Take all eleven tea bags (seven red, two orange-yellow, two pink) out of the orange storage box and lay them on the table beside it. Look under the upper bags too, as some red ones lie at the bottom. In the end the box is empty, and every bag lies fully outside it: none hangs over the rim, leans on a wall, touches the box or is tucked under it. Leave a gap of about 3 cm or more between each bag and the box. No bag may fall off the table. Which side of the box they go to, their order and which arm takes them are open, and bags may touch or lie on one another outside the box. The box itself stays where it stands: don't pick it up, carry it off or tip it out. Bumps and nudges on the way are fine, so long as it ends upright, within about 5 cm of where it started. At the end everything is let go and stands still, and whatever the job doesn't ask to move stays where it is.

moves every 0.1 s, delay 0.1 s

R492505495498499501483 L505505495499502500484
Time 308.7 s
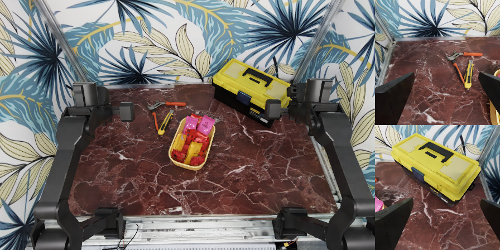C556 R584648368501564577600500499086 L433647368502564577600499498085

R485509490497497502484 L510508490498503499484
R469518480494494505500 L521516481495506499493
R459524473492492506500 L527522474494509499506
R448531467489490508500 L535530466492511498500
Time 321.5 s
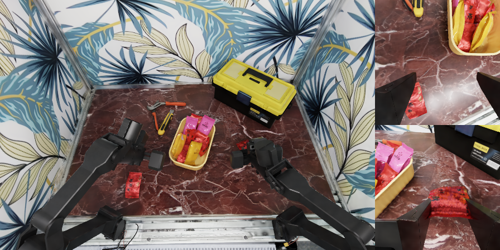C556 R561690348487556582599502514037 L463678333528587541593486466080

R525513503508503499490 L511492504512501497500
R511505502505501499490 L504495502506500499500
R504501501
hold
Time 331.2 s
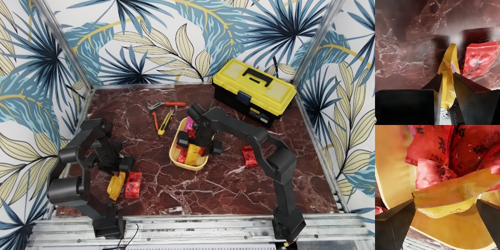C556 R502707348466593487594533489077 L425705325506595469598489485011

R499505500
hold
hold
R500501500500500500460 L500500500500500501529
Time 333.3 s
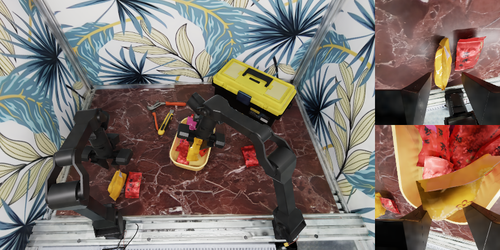C556 R509691347471594481596527488033 L426689328507597477598489484039

R556499464490497491490 L536471507520503494500
R559508461488496490490 L544480508525503492500
R560508460487496489490 L545486509529503491500
R558512461488497490490 L550489509530504491500
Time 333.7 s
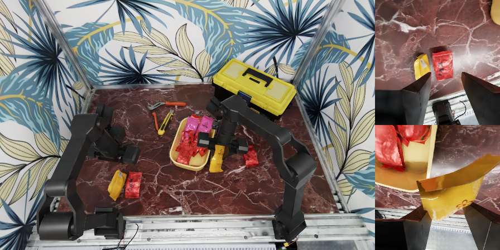C556 R532691332485592464599512489033 L442680330516598510596487474039

R558516461490498492490 L554488509530503491500
R552518466492499493490 L548490508525503492500
R545518470493499494490 L540491507521502493500
R532515479495499496490 L528493505515501495500
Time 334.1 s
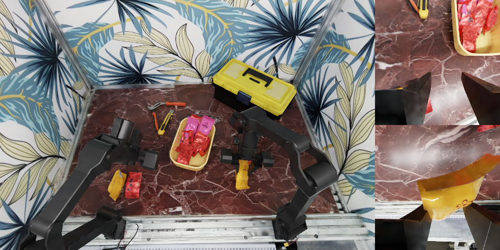C556 R553698318495588453600500491033 L461677333528586542593487465039

R522511485496499497490 L521495504511501496500
R510505494 L509498502505500498500
R503501498 L502499500
hold
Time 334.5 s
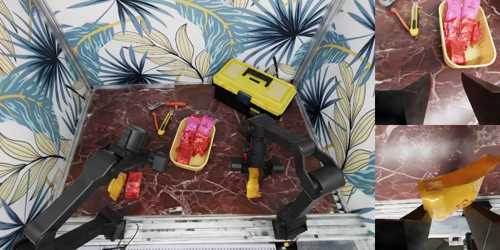C556 R559700315498587450600497492033 L466676334531581550592488463039

hold
hold
R500505500 L507506505497500503534
R500510500 L515513508493500505534
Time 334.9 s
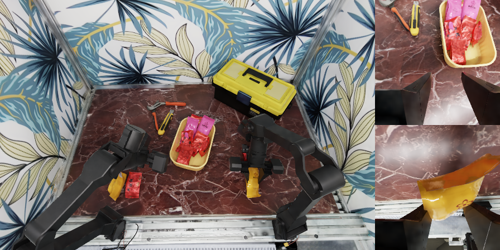C556 R559701315498587450600498492033 L467677335530582548592488463050

R500516500 L529524515485500510523
R500520500 L539533521480500513500
R500517500 L548540525476501517500
R500512500 L551542527474501518500
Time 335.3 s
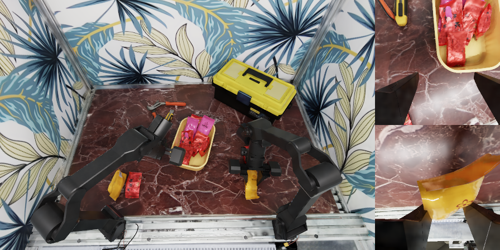C556 R559707315498587450600498492033 L481688343514596525594496465073

R500510500 L541539522478500515500
R500510499 L531535516483500512500
R500509500 L517531509491500506500
R500509500 L507528503496501502500
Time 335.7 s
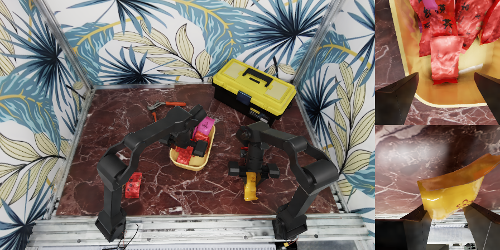C556 R559711315498587451600498492033 L494703349496600501593504464073

R500506500 L502516501
R499502500 L500505500
L500499500
L500500501
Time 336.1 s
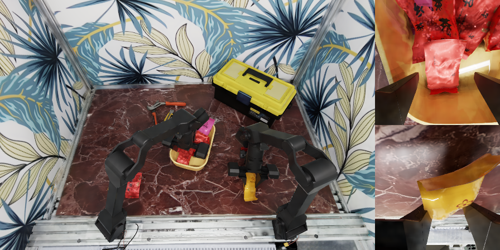C556 R559712315498587450600498492033 L494707350496600501593504464073

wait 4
L499508498
L499515496
L499520496
L500519499
L500512500
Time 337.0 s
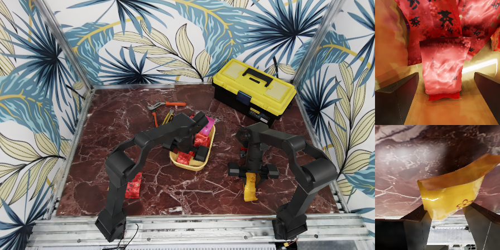C556 R559712315498587450600498492033 L494713349496600501593504464073

L499504500
hold
hold
R501501499500500500540 L500500500500499500460
